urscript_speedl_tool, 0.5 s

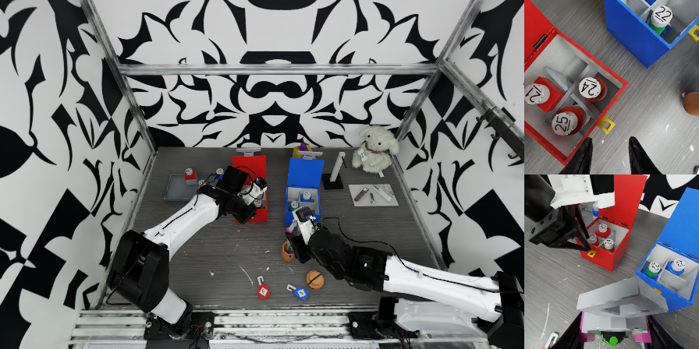R 109 690 344, -44 50 74, 85 -3 52, 48. L -33 761 456, 38 86 35, 66 2 -75, 32. Camera 892, 1 78 63, 100 -1 0

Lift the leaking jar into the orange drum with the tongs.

speedl(in_tool([-0.001, 0.000, 0.001, 0.01, 0.00, 0.01]), a=5) # right
rq_move(136) # right
speedl(in_tool([0.000, 0.000, 0.000, 0.00, 0.00, 0.00]), a=5) # left
rq_move(165) # left
